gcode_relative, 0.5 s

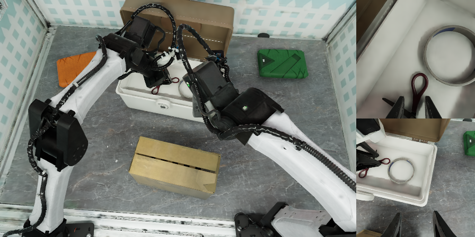R 320 -134 237, 63 -2 -78, -3 -100 0, 35. L 456 -21 117, 13 -52 -84, -96 -27 1, 28. Camera 19 -34 807, 39 -2 -92, -4 -100 1

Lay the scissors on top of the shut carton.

T1 G91 G1 X0.0 Y0.0 Z0.0 A0.0 B0.0 C0.0 S35.1
T2 G91 G1 X-2.1 Y2.3 Z-6.4 A-0.1 B-0.1 C0.0 S27.4
